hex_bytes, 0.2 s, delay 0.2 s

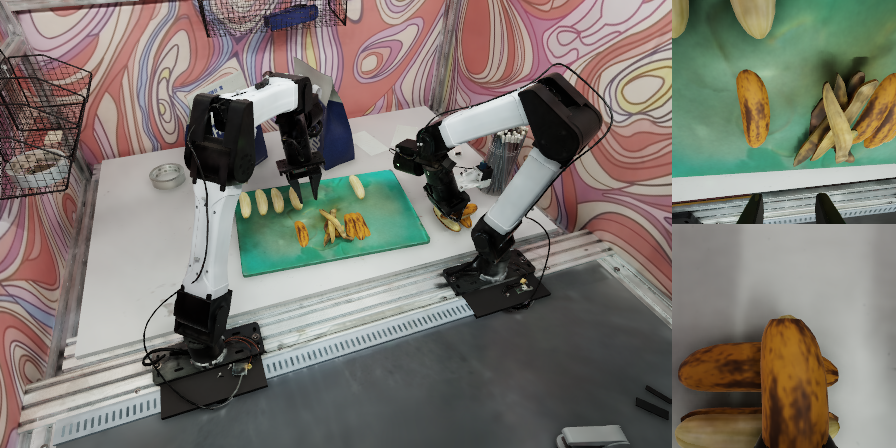R 279 665 764, 40 91 15, 36 -1 -93, 25. L -70 597 755, 15 97 -20, 96 -9 28, 30. Camera 709, -1 67 74, 100 1 0

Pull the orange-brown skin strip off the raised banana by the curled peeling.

8617D96FC86085C77EC0B800800800800800800A9D
